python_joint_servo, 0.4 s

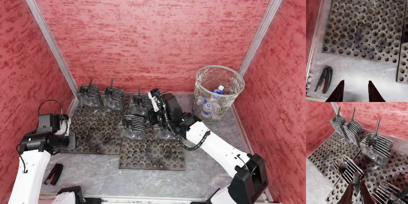R joints 40 87 78 -23 -4 12, 350 -6 274, 61 58 -54, 57 -80 -20, 8. L joints 12 54 59 -66 2 2, 218 345 205, 48 8 -87, 16 -99 0, 35. Camera -134 -41 882, 67 2 -74, 3 -100 0
right.servo_j([0.690, 1.512, 1.354, -0.404, -0.074, 0.205])
right.gripper.move(0.008)
left.servo_j([0.213, 0.939, 1.037, -1.150, 0.027, 0.027])
left.gripper.move(0.035)

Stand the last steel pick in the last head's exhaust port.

right.servo_j([0.696, 1.513, 1.392, -0.337, -0.080, 0.187])
right.gripper.move(0.000)
left.gripper.move(0.036)
